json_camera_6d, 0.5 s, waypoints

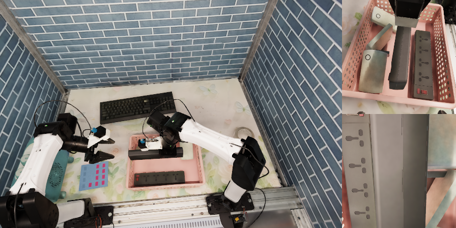R -30 167 806, -22 57 79, -5 -82 58, 29. L -239 140 741, 82 25 51, 16 76 -63, 64. Camera 904, -1 -57 -82
{"right": {"position": [-0.030, 0.167, 0.806], "rotation": [-0.975, -0.086, -0.205, -0.049, -0.816, 0.576], "gripper": 0.029}, "left": {"position": [-0.239, 0.140, 0.741], "rotation": [0.543, -0.603, -0.584, 0.157, 0.757, -0.635], "gripper": 0.064}}

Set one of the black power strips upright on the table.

{"right": {"position": [-0.034, 0.134, 0.780], "rotation": [-0.929, 0.218, -0.301, -0.322, -0.875, 0.361], "gripper": 0.000}, "left": {"position": [-0.199, 0.115, 0.751], "rotation": [0.406, -0.824, -0.396, 0.173, 0.495, -0.852], "gripper": 0.078}}
